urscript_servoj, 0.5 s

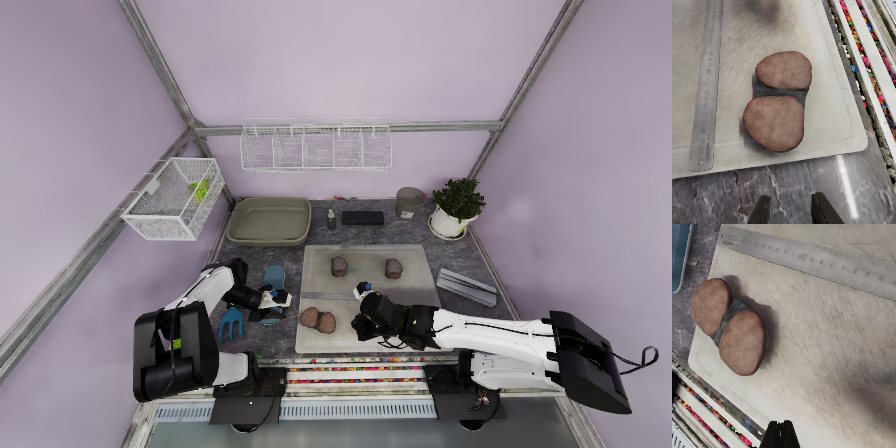R joints 65 77 39 -16 -3 51, 136 -1 79, 22 54 -81, 31 -83 -47, 0. L joints 12 83 44 -70 41 115, 174 225 89, -11 -70 -70, -99 12 3, 23. Camera -52 57 795, 63 0 -77, -1 -100 -1
servoj([1.1357, 1.3467, 0.6783, -0.2870, -0.0460, 0.8825]) # right
rq_move(255) # right
servoj([0.2071, 1.4556, 0.7699, -1.2178, 0.7221, 2.0122]) # left
rq_move(191) # left

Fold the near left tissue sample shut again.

servoj([1.2002, 1.4203, 0.7095, -0.1274, 0.0587, 1.0105]) # right
servoj([0.1952, 1.4886, 0.7903, -1.1931, 0.7216, 2.0126]) # left
rq_move(193) # left
